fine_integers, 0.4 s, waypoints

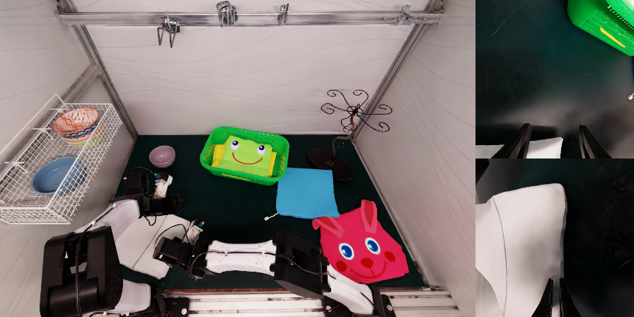R 177 266 28, 41 46 -78, -26 -76 -59, 9. L 324 275 75, 45 -47 -76, -13 -88 47, 52. Camera -58 60 793, 64 -1 -77, -1 -100 0
17680,26586,2841,-24720,5150,-4378,893,32387,27540,7512,25542,-121,6531,5245

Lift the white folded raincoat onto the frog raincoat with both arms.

19621,14139,4908,-25240,3693,-3775,0,27108,29918,7450,25389,-27,7675,5972
